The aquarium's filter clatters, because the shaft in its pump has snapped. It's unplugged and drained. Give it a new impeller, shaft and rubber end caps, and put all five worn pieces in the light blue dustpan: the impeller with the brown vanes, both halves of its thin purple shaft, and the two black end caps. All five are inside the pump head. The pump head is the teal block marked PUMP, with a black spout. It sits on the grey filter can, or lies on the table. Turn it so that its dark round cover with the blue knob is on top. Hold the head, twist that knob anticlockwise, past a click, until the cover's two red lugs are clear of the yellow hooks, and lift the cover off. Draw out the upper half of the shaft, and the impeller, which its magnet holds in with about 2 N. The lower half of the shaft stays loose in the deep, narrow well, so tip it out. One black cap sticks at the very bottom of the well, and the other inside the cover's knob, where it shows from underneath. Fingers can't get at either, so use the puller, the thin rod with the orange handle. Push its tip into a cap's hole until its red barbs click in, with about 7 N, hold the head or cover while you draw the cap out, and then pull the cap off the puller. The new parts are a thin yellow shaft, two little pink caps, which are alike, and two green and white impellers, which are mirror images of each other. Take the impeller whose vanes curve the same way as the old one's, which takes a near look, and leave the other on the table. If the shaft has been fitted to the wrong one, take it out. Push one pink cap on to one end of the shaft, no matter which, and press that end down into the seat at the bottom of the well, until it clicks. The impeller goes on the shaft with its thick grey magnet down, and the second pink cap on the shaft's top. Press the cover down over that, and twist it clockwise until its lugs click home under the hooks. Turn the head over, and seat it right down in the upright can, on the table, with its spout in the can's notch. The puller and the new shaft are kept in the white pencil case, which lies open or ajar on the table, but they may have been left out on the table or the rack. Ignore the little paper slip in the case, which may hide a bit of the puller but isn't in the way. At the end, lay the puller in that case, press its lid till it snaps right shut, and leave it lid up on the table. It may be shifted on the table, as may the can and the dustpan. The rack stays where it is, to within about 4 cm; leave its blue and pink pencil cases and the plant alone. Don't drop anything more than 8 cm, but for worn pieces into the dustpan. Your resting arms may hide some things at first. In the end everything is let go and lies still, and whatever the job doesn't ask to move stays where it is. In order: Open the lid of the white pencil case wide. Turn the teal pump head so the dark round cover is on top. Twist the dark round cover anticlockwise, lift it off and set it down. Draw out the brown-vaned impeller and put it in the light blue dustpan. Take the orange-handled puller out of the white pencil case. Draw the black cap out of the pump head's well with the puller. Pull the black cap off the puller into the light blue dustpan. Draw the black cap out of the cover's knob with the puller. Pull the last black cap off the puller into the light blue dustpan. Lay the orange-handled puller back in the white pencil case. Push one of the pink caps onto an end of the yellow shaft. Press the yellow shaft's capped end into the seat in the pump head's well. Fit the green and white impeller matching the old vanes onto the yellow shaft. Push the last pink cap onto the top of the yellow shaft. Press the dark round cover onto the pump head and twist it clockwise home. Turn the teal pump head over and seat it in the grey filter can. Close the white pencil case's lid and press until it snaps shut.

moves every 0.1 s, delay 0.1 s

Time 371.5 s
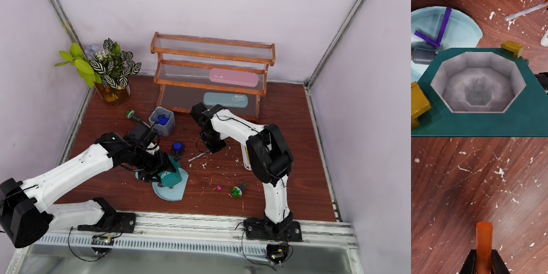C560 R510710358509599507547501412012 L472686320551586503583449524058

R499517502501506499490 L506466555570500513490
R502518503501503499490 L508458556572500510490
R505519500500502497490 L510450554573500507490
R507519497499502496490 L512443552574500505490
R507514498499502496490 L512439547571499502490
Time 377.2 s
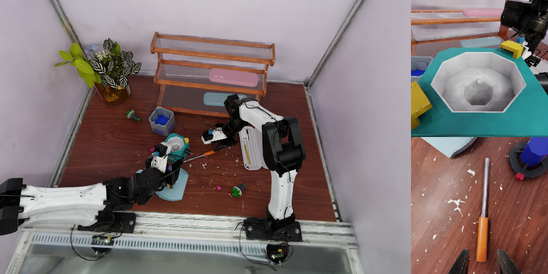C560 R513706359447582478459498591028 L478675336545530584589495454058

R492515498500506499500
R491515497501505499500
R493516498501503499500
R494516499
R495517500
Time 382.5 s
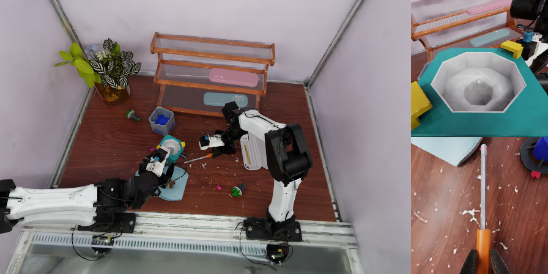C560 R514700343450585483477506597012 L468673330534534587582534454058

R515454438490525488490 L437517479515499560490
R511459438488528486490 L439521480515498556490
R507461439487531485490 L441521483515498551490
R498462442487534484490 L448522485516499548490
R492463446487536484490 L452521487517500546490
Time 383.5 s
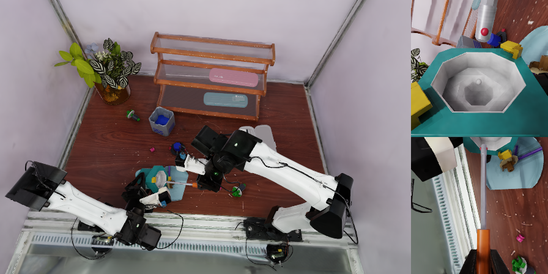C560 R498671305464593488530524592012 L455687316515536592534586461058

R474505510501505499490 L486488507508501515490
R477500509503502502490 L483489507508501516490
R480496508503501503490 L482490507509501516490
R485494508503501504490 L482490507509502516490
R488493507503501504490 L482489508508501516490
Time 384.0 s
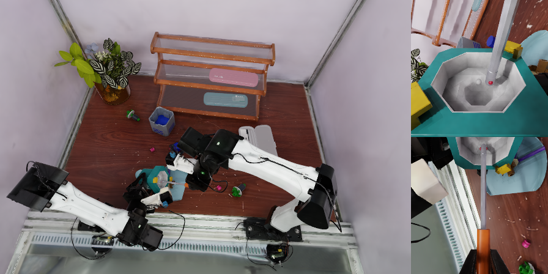C560 R494674306467594487533524591012 L455687316515535592534586462058

R490494506503500504490 L483489507508502515490
R491494506503500503490 L484490507507502514490
R491494506503500503490 L486491506507502513490
R491494506503500503490 L489492505505501510490
R492495505503500503490 L492493503504501508490
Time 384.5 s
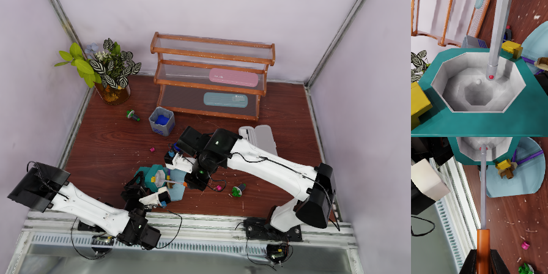C560 R492673307466593488533524591012 L452685318513532594527590466058

R495497503502500502490 L494495502502500506490
R497499501 L496497501501500504490
L498499500
hold
hold
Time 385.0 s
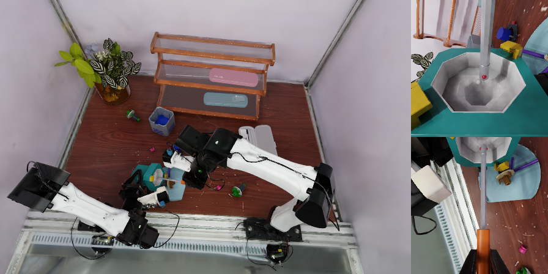C560 R491673308464593490532523592012 L451684318512530595522592468058

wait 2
L501502499
L502502499
L504502499499500498490
L505503499
R501500500 L508502498
L510501497
L514499497
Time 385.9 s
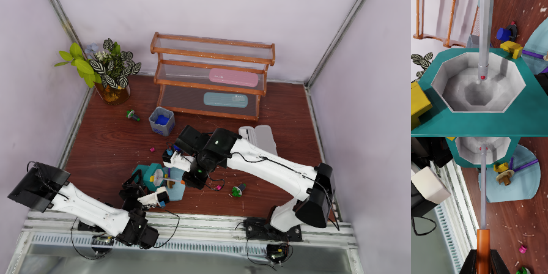C560 R491673308464593490533523592012 L452684318512530595522592468058

L518497496500500499490
L521495495
L521495495
L521494496
L520493496
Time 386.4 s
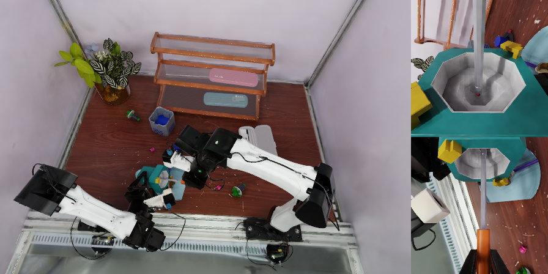C560 R491673308464593490533523592012 L458682316512530595523592468058

L518494497
L517494497
L514495498
L512495499
L510496500
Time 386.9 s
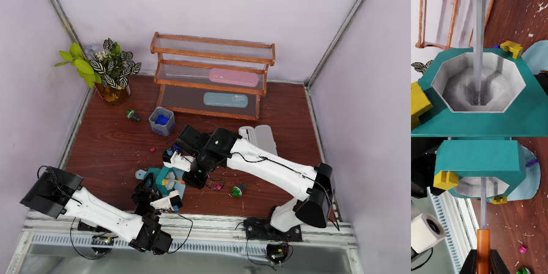C560 R491673308464593490533523592012 L463681314513531594524591467058

L510495500
L510495500
L511495500
R497499501501500502490 L513494500501501498490
R494498503502500503490 L514492500502501496490
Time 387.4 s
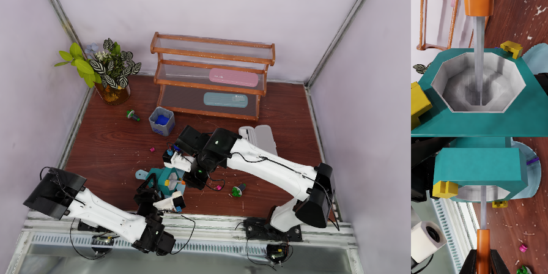C560 R491673307465593489533523592012 L465680314513530594522592467058

R486495508504500507490 L518489499504503493490
R478492511506500510490 L524485498506505489490
R472491514507500513490 L526483497507507488490
R466489517508500515490 L529480497508508485490
R467490516507500515490 L528481497507507486490
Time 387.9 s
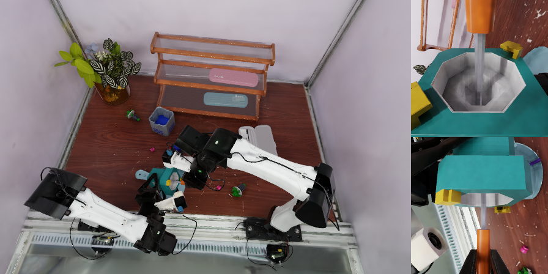C560 R491672307463592489532523592012 L466679314514529595523592469058

R471491514507500513490 L524485497505505488490
R478494511505500509490 L517490498503503491490
R485496508504500506490 L511494498501501495490
R495499504502500502490 L505499499499499499490
R505502499500500497490 L499503500497497502490
R508502498499500496490 L498504501497497502490
R510503497499501495490 L496505501497496503490
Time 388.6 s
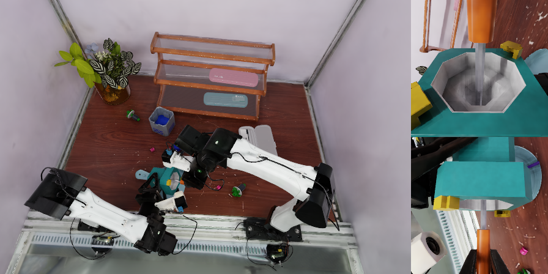C560 R491672307464593489532523592012 L466679314514529595523592469058

R509502498499501496490 L495505501497497502490
R508502498499501497490 L493506501497498501490
R505501499500500498490 L491507502
R503501500500500499490 L488507503498499500490
R503501500 L484510504
R503501500500500499490 L479513505497498500490
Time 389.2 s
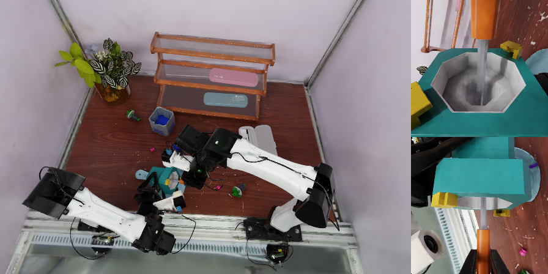C560 R490672308462592491532522592012 L465678315516526595524593470058

R504501498 L472517506496496501490
R506502497 L469518506495496500490
R505502497 L469517506496496499490
R505501498 L470516505496497498490
R505501498 L471516505496497498490
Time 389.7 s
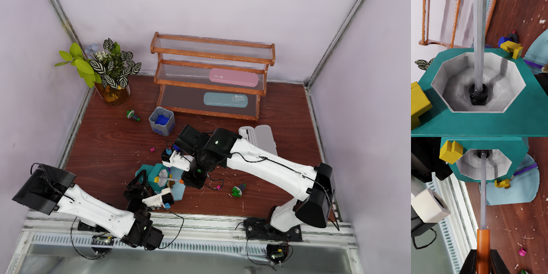C560 R490672308463592490532523592012 L453683318514527595522593471058

R504501498 L472515505496497498490
R503501498 L478513504497498499490
R502501499 L484511502497498500490
L490508500497498500490
L494506500497498500490
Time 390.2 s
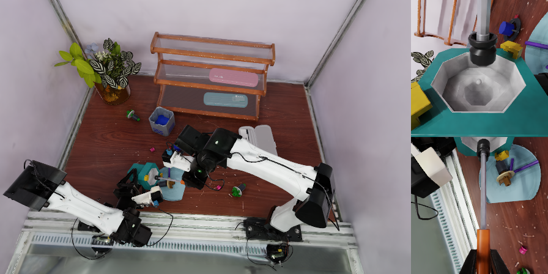C560 R491673308464593490532523592012 L446686320514528595523593470058

L495505500497498500490
L495505500498497501490
L496505500498498502490
L496505500498498502490
L496505500498498502490
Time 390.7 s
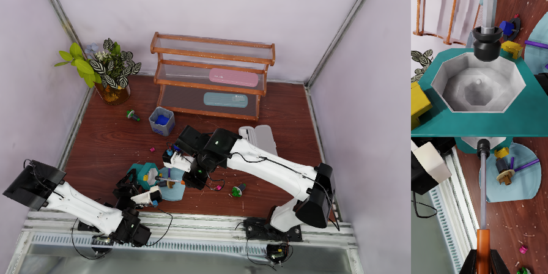C560 R491673307464593490532523592012 L445686320514528595524592469058

L497504500
L498503499
hold
hold
hold
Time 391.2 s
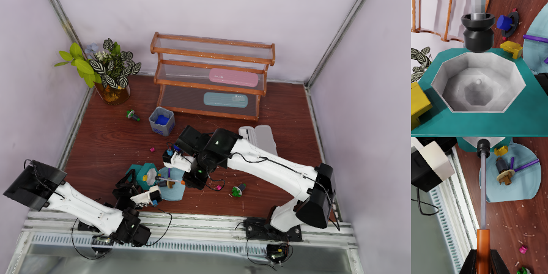C560 R491673307464593490532523592012 L445687320512530595522592468058

hold
hold
R501498517506492504490 L498502502494495503490
R502495533513483509490 L496504504489491506490
R501497559524475516490 L494504509477481504490
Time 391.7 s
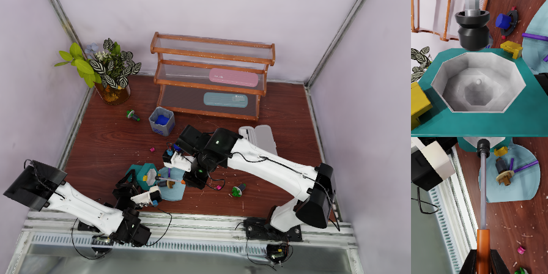C560 R492673311463593492528520594012 L443688321507533594522592466058

R498499573532469521490 L495503512469475500490
R492504577538465525490 L497502515464473494490
R485507575542462527490 L500504516462475490490
R479510568545461528490 L503506518462479483490
R475509564547460529490 L508506521463482477490
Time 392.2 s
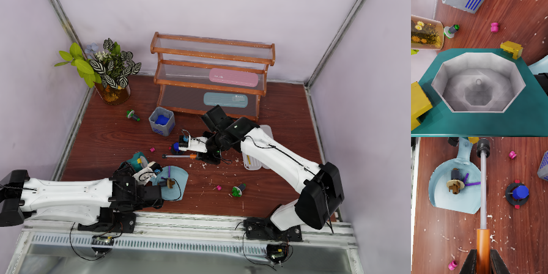C560 R498681341441580512492480598012 L434689328469573562552567447058

R471515555545463528490 L512504526468487467490
R470522549543465526490 L516502532473490460490
R472534524530473519490 L517498540483494453490
R474540503519479513490 L518494548491497448490
R479522496511487509490 L517489559504501445490
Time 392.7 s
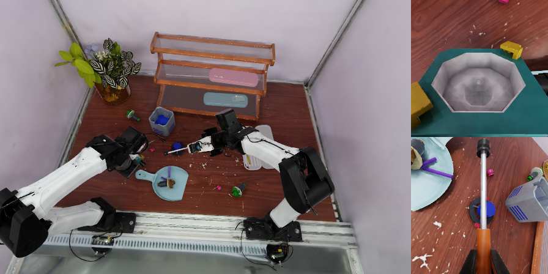C560 R494696352425564515471447580012 L427694335487597523585523452058

R483506499508492507490 L514483568516503444490
R486494503506495506490 L507479574531507447490
R489495503503496505490 L500475578542509452490
R492498500501497504490 L494476575552511461490
R492499499500497503490 L489475572558512469490
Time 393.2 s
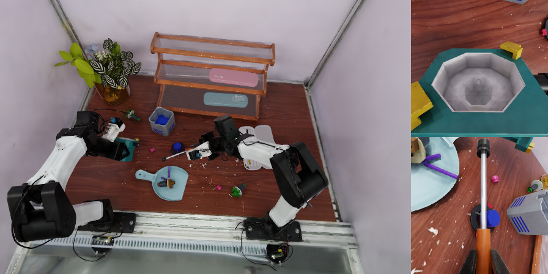C560 R491698352421560515469440574012 L421698351536587534591475467058

R494500500 L488471567562512480490
R496502499 L485465563564512489490
R497500501 L486460558564512498490
R498498501 L486458553564511504490
R499497502 L487461546561510508490
